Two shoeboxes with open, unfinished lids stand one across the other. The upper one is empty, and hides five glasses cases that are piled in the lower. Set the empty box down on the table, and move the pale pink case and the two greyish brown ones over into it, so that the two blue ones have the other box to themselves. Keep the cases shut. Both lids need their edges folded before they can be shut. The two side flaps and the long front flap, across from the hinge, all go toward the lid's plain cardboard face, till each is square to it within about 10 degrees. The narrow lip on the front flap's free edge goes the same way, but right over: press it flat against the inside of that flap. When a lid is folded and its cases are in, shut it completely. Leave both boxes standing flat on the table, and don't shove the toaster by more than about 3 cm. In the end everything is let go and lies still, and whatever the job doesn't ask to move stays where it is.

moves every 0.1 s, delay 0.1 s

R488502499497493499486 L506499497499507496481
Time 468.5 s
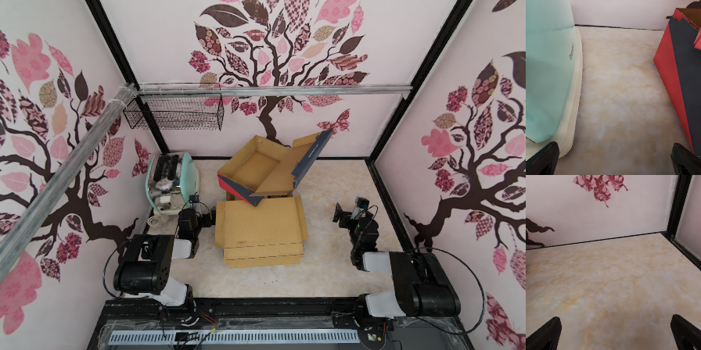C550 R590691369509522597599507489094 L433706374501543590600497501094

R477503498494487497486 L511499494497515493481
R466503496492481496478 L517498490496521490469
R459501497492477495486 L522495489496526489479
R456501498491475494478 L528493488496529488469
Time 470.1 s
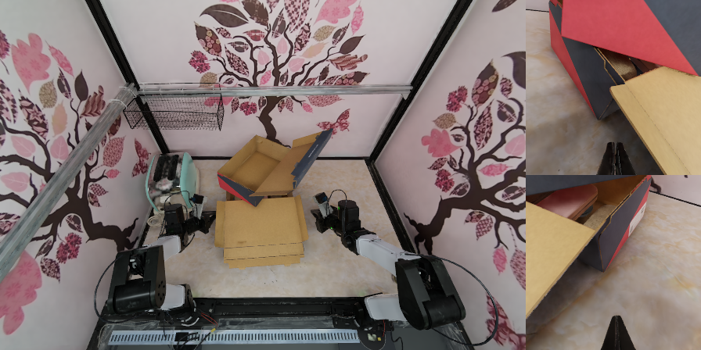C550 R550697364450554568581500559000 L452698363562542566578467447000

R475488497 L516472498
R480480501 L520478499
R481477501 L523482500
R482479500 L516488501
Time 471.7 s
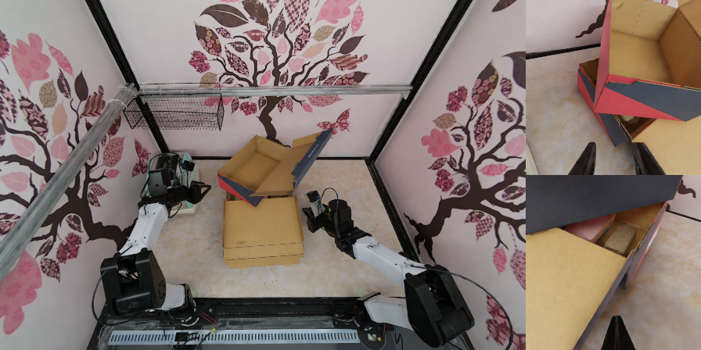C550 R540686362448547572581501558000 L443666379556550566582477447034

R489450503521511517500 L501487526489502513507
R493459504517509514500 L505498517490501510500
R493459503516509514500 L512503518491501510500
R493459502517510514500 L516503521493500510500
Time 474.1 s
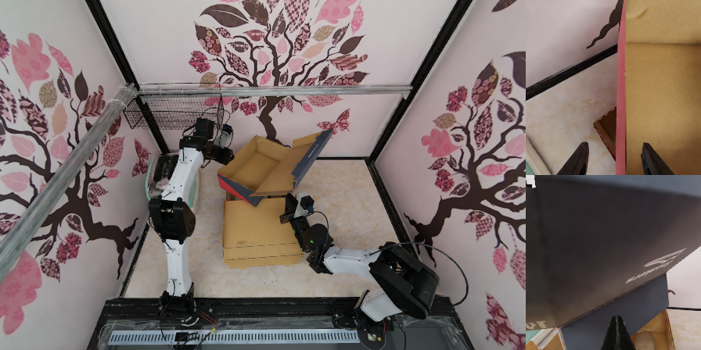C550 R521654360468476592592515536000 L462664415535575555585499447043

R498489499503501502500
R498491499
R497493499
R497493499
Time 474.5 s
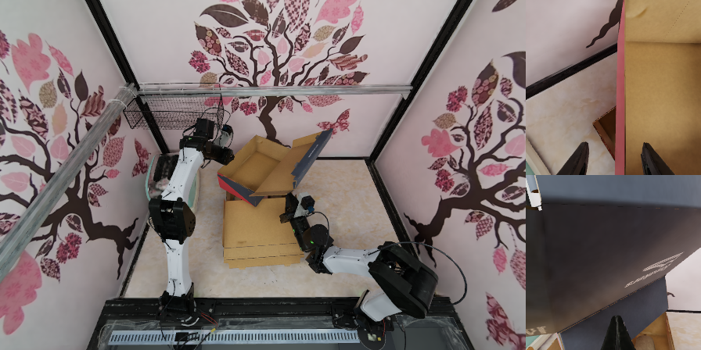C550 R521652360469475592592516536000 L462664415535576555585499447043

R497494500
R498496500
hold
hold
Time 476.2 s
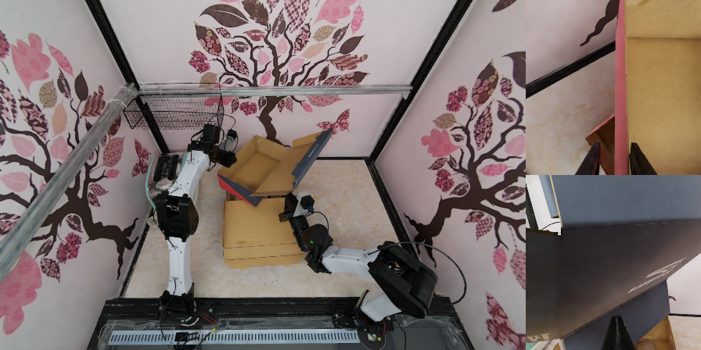C550 R520650360469473591592516536000 L466673419536576554584499446017

L500508504
L499508503
L499508502
R493491503 L499508501
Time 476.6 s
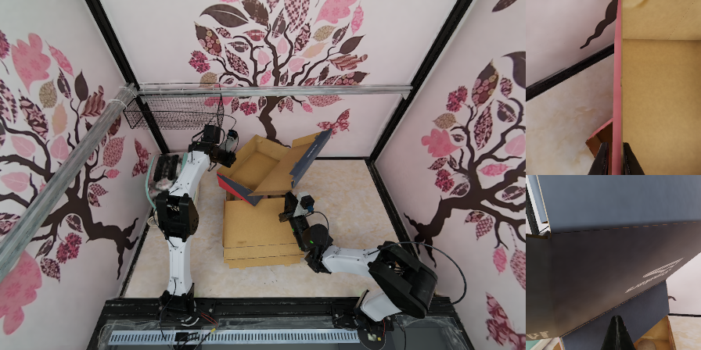C550 R520650360469473591592516536000 L466674420536575555584500446010

R486481505 L499507500
R480474509 L499506499498500500490
R479476512 L499506498498500501490
R478483515498501497500 L498506498
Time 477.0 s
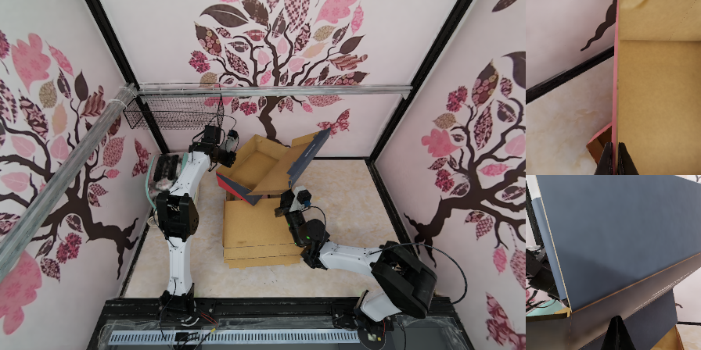C550 R515642362470470591591518536000 L466674421536574557584500446002

R476486517498501496500 L500505497
R475489517498500496500 L499505497
R476492516497500496500 L500505497
R484499510497500496500 L500505497
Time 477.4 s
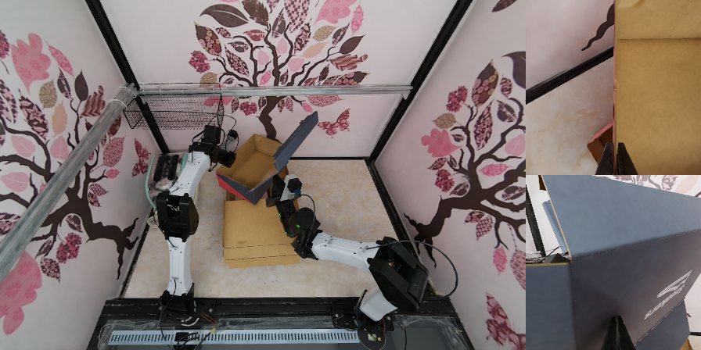C550 R508635367471470591592518535000 L466674421536574557584500446002

R491504506498500496500 L500505497
R495509489498500497500 L499505497
R494511476499500497500 L499505498
R494512465 L499505498
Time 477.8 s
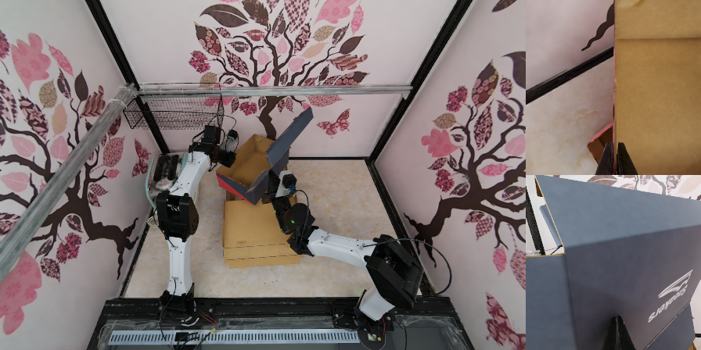C550 R505635367470472591592517535000 L466674421536574557584501446002

R499510460 L500505498
R504505474499507496500 L500504498
R505505487498513493500 L500505498
R502510498496518488500 L500504498
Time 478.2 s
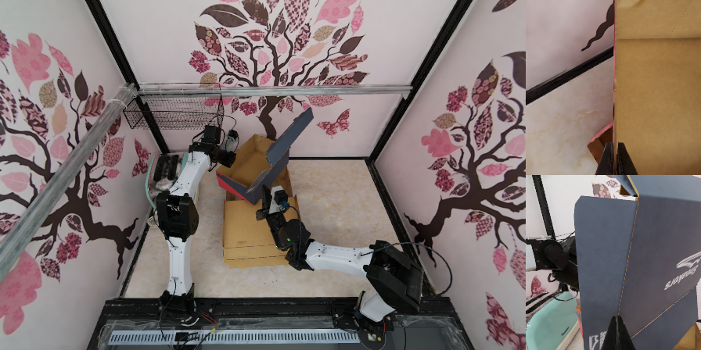C550 R500641356468476592592513536000 L466674421536574557584501445002

R498516503495520485500 L500503499
R494524505493520482500 L500503499
R494530505491520480500 L500503499
R496528505492520480500 L500503499
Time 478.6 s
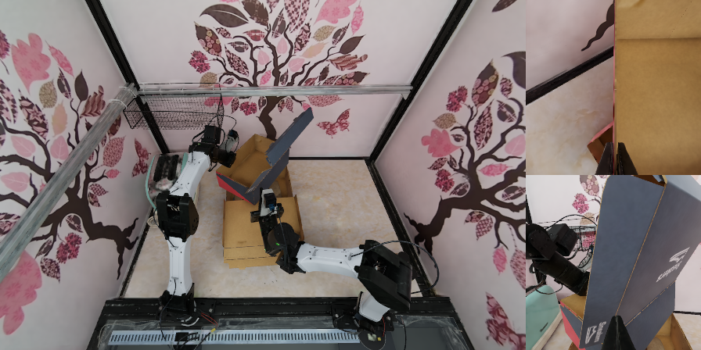C550 R497646356483484597598500518000 L466674421536574556584501445002

R497523504493518482500 L499503499
R499520504494515485500 L499503499
R502515503495511489500 L500503499
R502512502496509491500 L500503499
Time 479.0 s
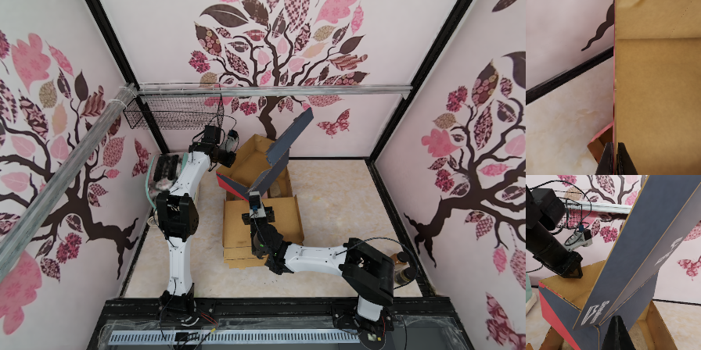C550 R495651356494490599599488505000 L466674421536574556584501445002

R501511502496508492500 L500503499
R498512501496507491500 L500503499
R497513501496507491500 L500503499
R497513501496507491500 L500503499
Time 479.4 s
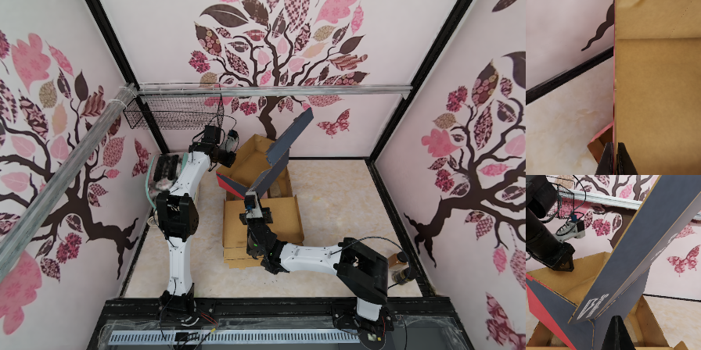C550 R495653357501493600598482498000 L466674421536574556584501445002

R498511501497506492500 L499503499
R499509501498505494500 L500503499
R501506501498503496500 L500503499
R501504501499502497500 L500502499
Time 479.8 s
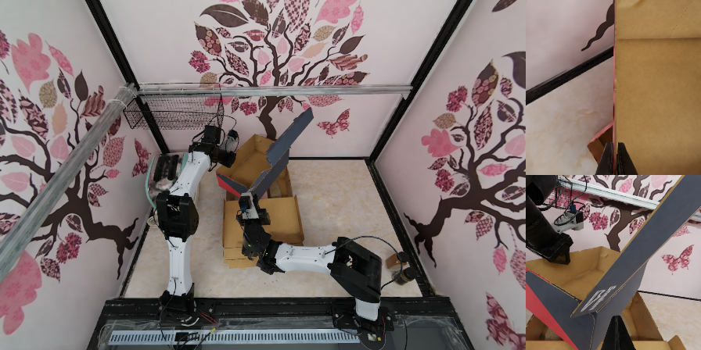C550 R493655357505495600597476494000 L466674421536574556584501445002

R501503501 L500502499
R501502500 L499502499
L499502499
L500502499
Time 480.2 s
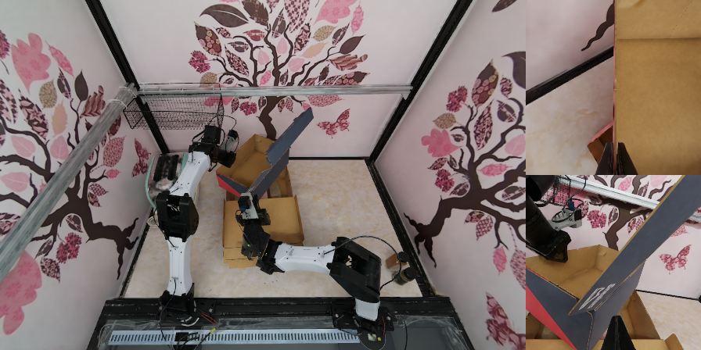C550 R494656357506496600596475493000 L466674421536574556584501445002

L500502499
L500502499
L500502499
L500502499
L500502499
L500502499
R496500508 L500502499
R493499515 L500502499
R490497521 L500502499
R489494523 L499502499
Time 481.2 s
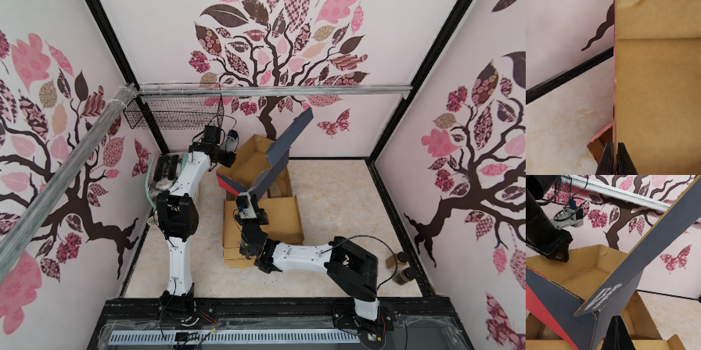C550 R492656358507496600596474492000 L466674421536574557584501446002

R492492525 L499502499
R493492526 L500502499
R498495525 L500502499
R502497527 L500502499
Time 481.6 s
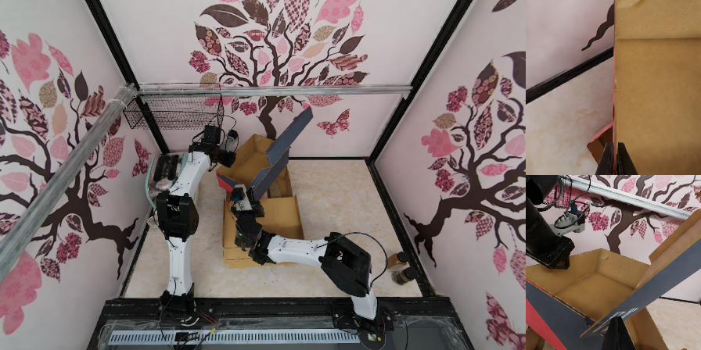C550 R489654364508496600596473491000 L466674421536574557584500446002

R503499520 L500502499
R503500514 L500502499
R496500501 L500499499
R492500493 L500497499
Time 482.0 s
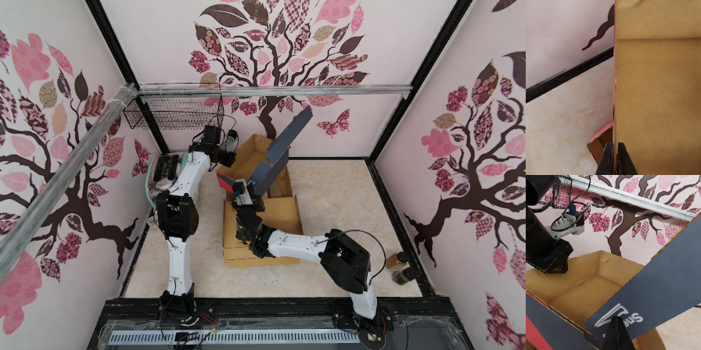C550 R489654369507496600596472492000 L466674421536574557585500447002

R491499491 L500496499
R490499488 L500492499
R491498487 L500488499
R493497489 L501485498
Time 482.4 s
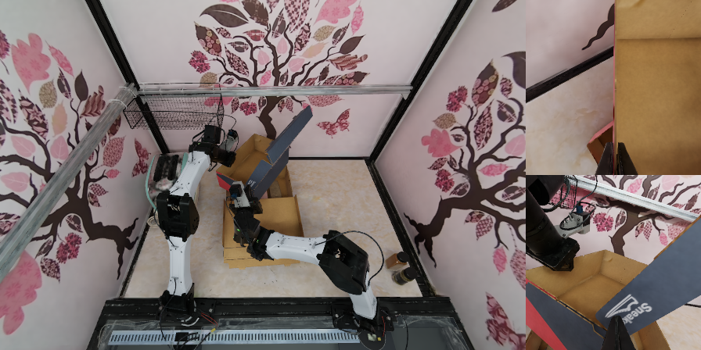C550 R487654366506496600596472494000 L466674421536575556585499447002

R495497491 L501483498
R496496493 L500481498
R496497493 L500479497
R498496496 L500477497
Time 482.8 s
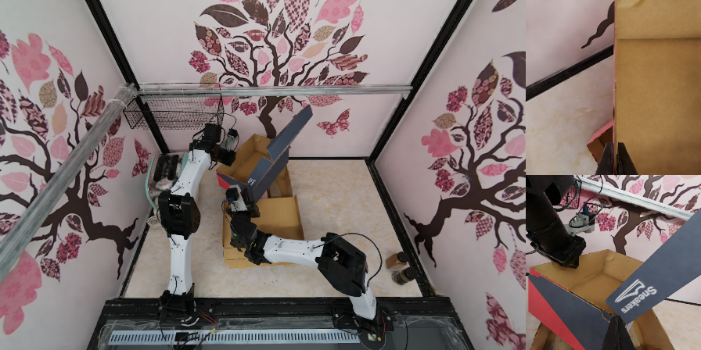C550 R485654363506497600596472494000 L466674421536576554585499447002

R499496498 L500474497503501500499
R500496500 L500474498503501500499
R500496500 L500474498504501499499
R500496500 L501475498505501499499
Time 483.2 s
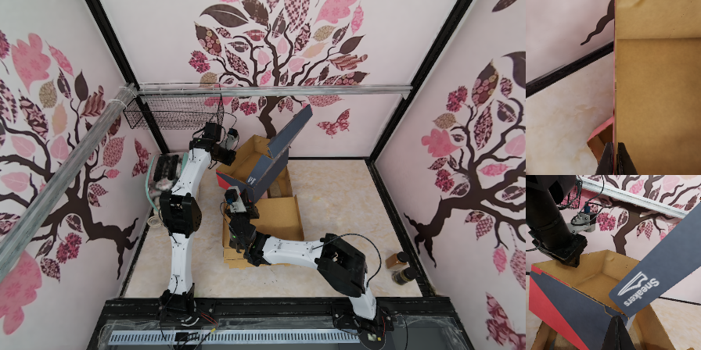C550 R484654362506497600596472493000 L466674421535578553585498447002

R500496500 L501475498506502499499
R500497500 L502475498506502499499
L501475498506502499499
L502475498506502499499
